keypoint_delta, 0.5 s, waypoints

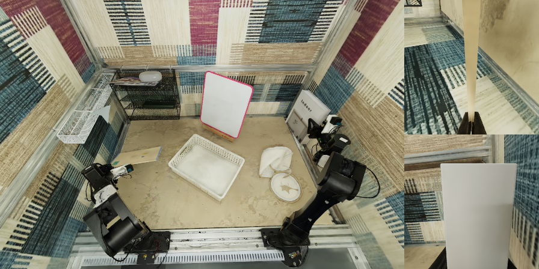R 574 641 604, -6 -12 99, 99 8 7, 44. L -470 765 406, -35 53 77, 14 84 -52, 4. Camera 880, -1 78 63, 100 1 0

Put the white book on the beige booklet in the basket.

R500489499542496501454488495 L515494494498492505499499500
